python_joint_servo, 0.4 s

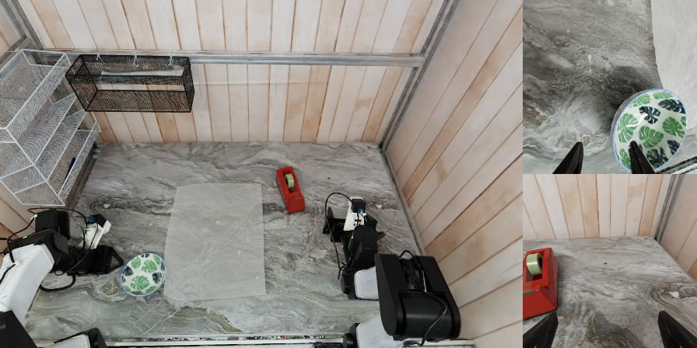R joints -4 88 12 63 1 0, 363 -330 115, 97 -8 -22, -9 -100 -1, 93. L joints 19 70 43 -52 23 18, 225 315 90, 29 -31 -91, -5 -95 31, 42. Camera -115 -61 877, 63 -2 -77, -2 -100 2
right.servo_j([-0.064, 1.529, 0.211, 1.104, 0.023, 0.003])
right.gripper.move(0.093)
left.servo_j([0.336, 1.214, 0.742, -0.911, 0.393, 0.306])
left.gripper.move(0.042)

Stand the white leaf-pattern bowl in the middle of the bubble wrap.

left.servo_j([0.351, 1.236, 0.770, -1.014, 0.415, 0.369])
